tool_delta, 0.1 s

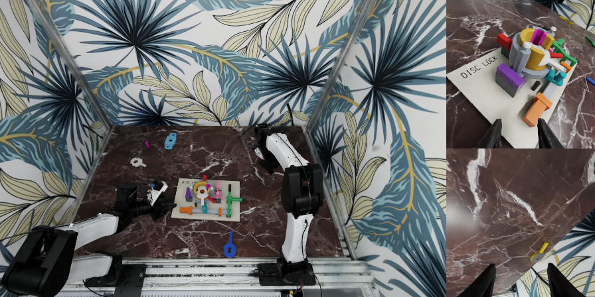R 244 778 503, 41 91 6, 70 -35 62, 57. L -201 820 361, 79 48 39, 56 -28 -78, 38. Camera 890, 1 79 62, 100 -1 0

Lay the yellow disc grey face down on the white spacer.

R478515521503495488508 L500500500500500500501
